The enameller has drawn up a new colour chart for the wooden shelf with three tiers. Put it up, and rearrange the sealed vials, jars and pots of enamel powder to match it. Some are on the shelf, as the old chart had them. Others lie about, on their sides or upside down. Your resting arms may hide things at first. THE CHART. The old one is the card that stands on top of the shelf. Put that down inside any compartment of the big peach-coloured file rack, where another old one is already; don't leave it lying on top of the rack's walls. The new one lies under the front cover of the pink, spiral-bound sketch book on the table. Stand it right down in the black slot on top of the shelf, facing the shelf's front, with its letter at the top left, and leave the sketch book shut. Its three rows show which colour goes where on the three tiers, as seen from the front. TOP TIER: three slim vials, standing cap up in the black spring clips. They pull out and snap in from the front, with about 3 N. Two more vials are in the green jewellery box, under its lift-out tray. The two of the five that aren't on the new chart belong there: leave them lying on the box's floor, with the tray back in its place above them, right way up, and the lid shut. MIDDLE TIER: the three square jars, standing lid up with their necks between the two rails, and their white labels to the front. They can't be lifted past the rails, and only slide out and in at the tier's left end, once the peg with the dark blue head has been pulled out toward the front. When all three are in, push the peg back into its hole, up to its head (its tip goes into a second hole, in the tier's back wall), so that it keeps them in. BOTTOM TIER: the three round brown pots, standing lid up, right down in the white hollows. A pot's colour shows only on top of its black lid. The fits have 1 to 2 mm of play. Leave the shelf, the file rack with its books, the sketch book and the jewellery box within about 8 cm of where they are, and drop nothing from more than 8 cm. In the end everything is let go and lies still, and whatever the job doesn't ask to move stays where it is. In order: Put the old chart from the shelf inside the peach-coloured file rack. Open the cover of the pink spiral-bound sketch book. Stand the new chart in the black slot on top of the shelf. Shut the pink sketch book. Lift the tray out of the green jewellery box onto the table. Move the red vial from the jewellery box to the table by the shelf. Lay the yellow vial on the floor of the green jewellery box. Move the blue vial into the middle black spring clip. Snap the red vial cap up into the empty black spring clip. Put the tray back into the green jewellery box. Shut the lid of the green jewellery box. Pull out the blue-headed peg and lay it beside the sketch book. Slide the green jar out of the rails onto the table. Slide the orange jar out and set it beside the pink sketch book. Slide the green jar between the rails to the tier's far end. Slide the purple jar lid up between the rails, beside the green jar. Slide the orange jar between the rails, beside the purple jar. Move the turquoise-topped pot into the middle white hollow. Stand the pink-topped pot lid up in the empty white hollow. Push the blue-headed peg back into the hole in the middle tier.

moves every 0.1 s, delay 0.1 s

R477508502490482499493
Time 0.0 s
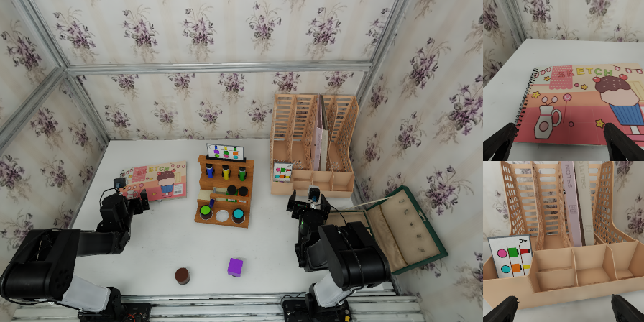C549 R559687374521515597598498479089 L395692383483534593599505516090

R453517503480465497493
R443500507482456497487
R440485510486454497491
R443480509488455497487
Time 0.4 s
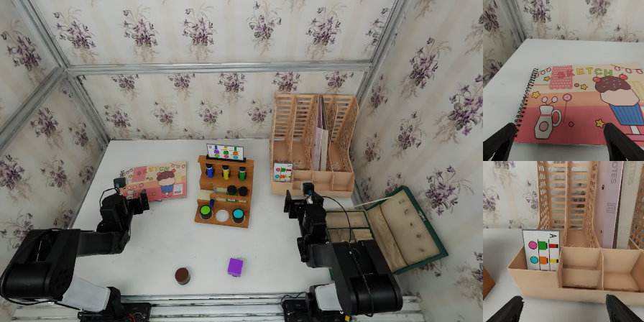C549 R547683378490524596599496511074 L395692383483534593599505516090

R445479506489455497491
R448478504489456497487
R450475502490456498491
R450476501489456498487
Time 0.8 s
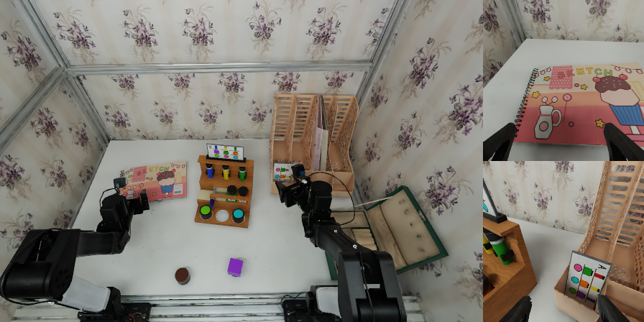C549 R533672383454530583587496550058 L395692383483534593599505516090

R451479499488456498491
R453479498488457498487
R455477497488458498491
R458476496489461498488
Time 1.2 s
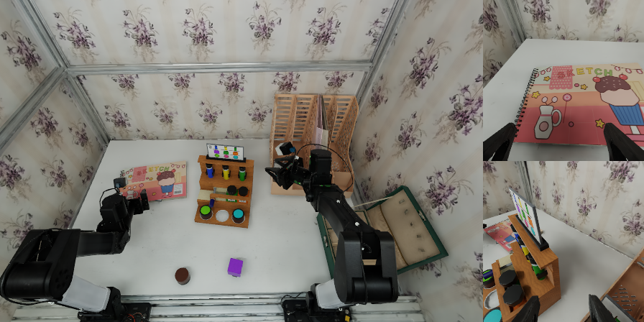C549 R521661390427537558561498579041 L395692383483534593599505516090

R459476493490462499493
R461484492491464499492
R464491494493466499495
R468504503495473499500
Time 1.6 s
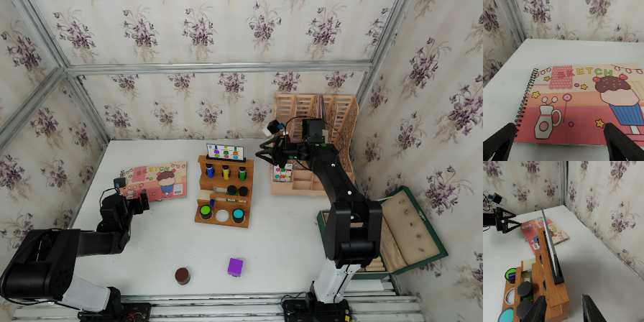C549 R511651395415540533536498593031 L395692383483534593599505516090

R471514510496478500500
R481514502496485501500
R489509495496490502500
R494501487496494502500
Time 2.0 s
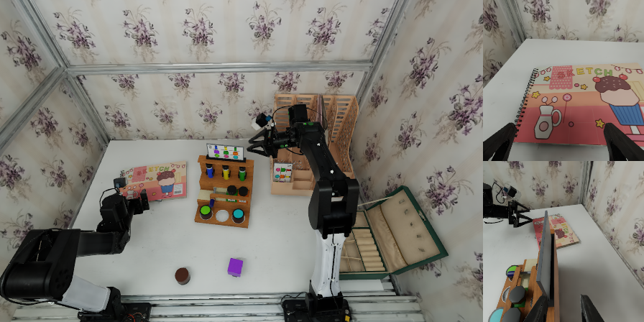C549 R504656401411543516517499599030 L395692383483534593599505516090

R495494489498496503500
R495494492499496503500
R495494493499497503500
R496494494499497502500
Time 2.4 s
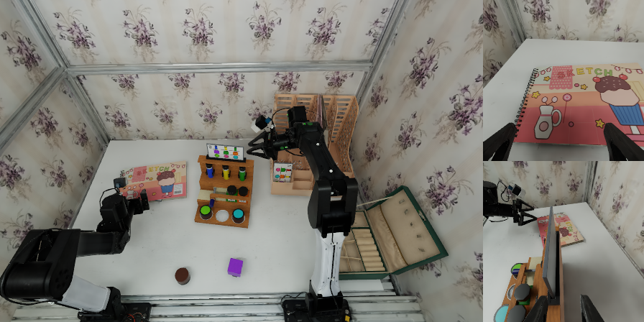C549 R504656399411543514515500599030 L395692383483534593599505516090

R496496496
R498497498
R499502499
R500504501
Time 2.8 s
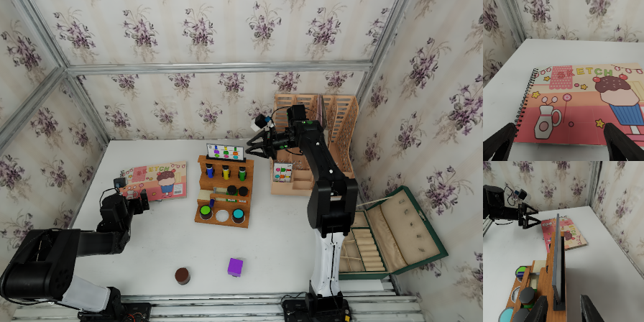C549 R503653398410541512513500599030 L395692383483534593599505516090

R500504501
R501504501
R500504501
R500504501
R500504501
R500503501
R500503501
R500502501
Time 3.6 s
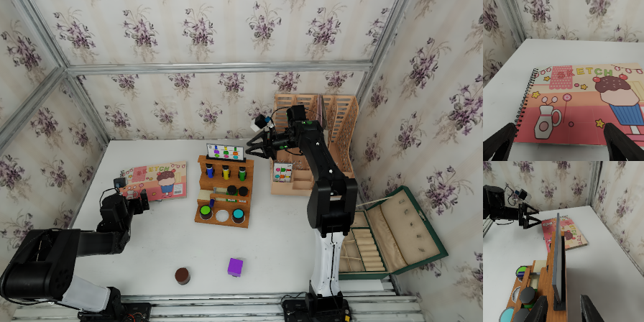C549 R503654398410541511513501599030 L395692383483534593599505516090

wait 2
R494502501502501499500
R487504502504502499500
R481506501504502499500
R479499501505502499500
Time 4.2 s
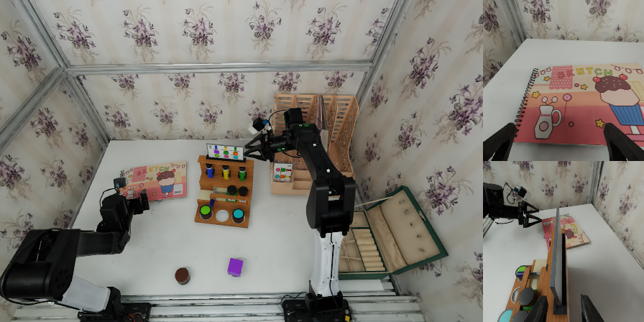C549 R500659398410542510512504599030 L395692383483534593599505516090

R484489500506501499500
R488484498505501500500
R495483498505502500500
R500484498504502500500
